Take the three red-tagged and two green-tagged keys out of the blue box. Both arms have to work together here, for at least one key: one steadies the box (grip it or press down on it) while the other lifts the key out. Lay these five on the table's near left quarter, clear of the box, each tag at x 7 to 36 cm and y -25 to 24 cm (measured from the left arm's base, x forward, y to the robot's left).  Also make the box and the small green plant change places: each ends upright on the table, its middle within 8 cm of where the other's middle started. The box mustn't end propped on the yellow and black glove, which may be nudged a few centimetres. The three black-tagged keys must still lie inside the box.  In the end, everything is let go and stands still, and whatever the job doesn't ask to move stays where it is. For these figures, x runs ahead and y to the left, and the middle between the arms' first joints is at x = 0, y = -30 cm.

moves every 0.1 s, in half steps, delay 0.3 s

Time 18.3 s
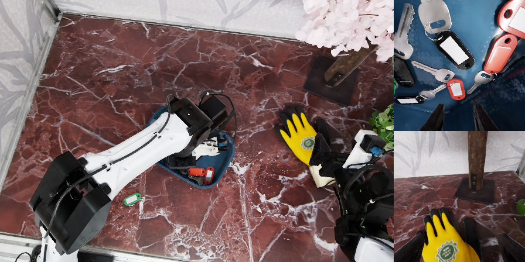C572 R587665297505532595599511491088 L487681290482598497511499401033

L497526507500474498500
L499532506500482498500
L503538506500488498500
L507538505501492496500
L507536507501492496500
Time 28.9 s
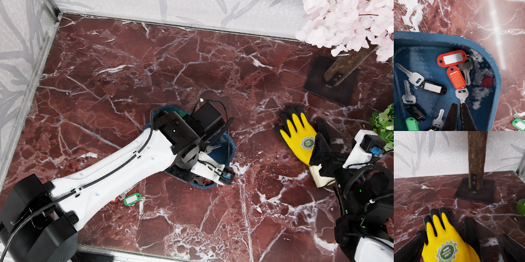C572 R587665297505532595599511491088 L497675281512599493456499410001

L512532488494502499500
L512536488494502499500
L512530488494502499500
L513522490494502499500
L513516490494502499500
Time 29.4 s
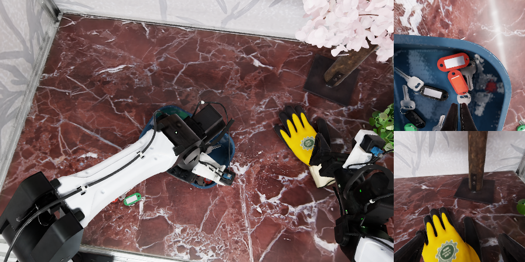C572 R587665297505532595599511491088 L498678281513599493456500410001

L513514490494502499500
L513514490
L513514490
L511510492
L509502495
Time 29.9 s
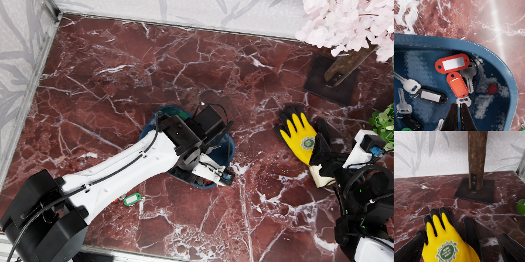C572 R587665297505532595599511491088 L498679281513599493456499410001

L508496499
L504496501
L505496503
L503496504
L503496504
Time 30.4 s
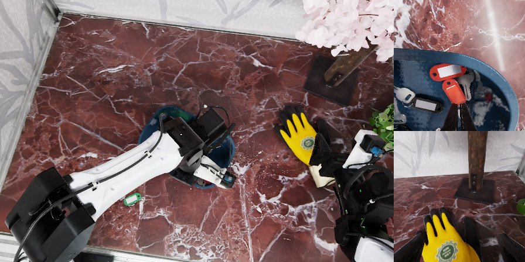C572 R587665297505532595599511491088 L499681279513599490455496411001

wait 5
L502510502502498500500
L507520503
L507522503
L504528501
L500528498
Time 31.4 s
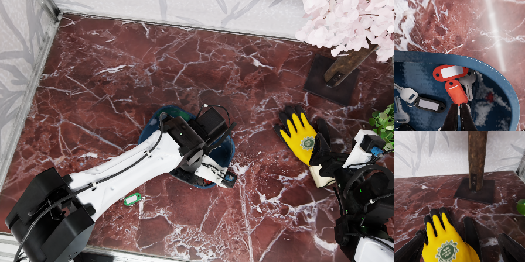C572 R587665297505532595599511491088 L500681280514599490455498411001

L498526498
L495524497
L491528493
L489532492497496505500
L489528492497496505500
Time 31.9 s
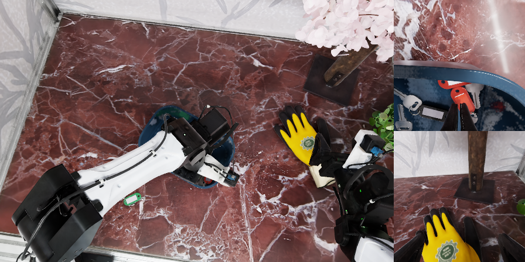C572 R587665297505532595599511491088 L502684281515598492455500411001

L489522492
L491516493
L489514492
L489514492
L489514492
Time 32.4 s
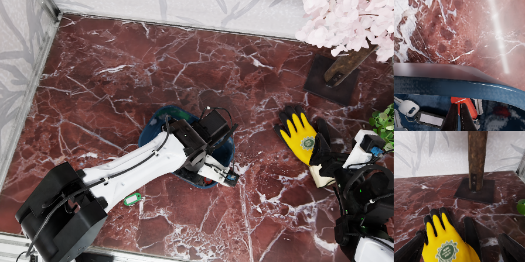C572 R587665297505532595599511491088 L502686281515598492455499411001

L491512493
L491512493
L491512493
L491510493
L491510493
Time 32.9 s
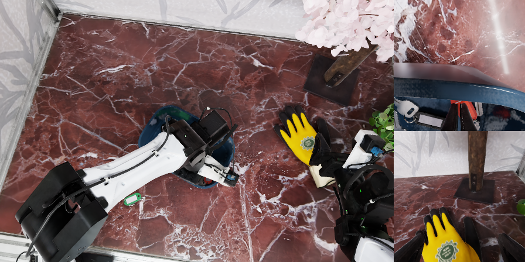C572 R587665297505532595599511491088 L502686281515598492456499410001

L491510493
L491510493
L491510493
L491510493
L491510493
L493510497
L496508503
L499508506
L502508512
L504508516
L509508519
L513508522
L516508526
L516508528
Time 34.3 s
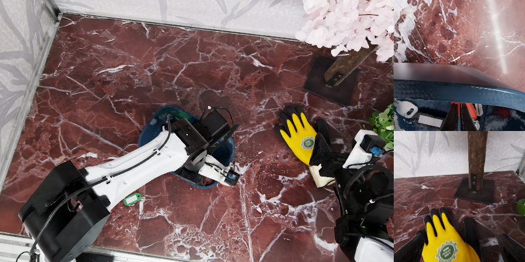C572 R587665297505532595599511491088 L502686281514599490456497410001

L515508530
L513508530
L513508530
L508508527
L506508525
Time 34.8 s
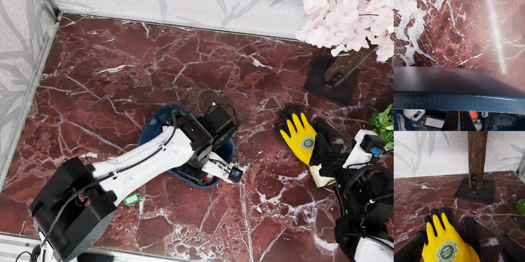C572 R587665297505532595599511491088 L504686283513599489456496410001

L498492512504502499540
L492474501504502499540
L498466498504502499523
L504456497
L507454503506502497500
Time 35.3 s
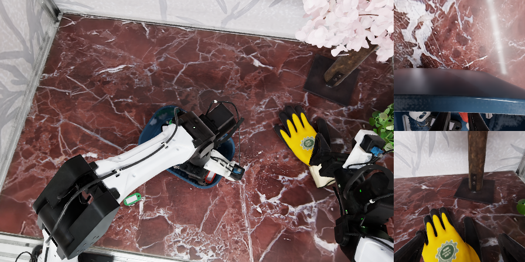C572 R587665297505532595599511491088 L505686284514598489456496410030

L507454507508500497500
L510454511507500495500
L510454513509500495500
L510454515509502495500
L510456515509502495500
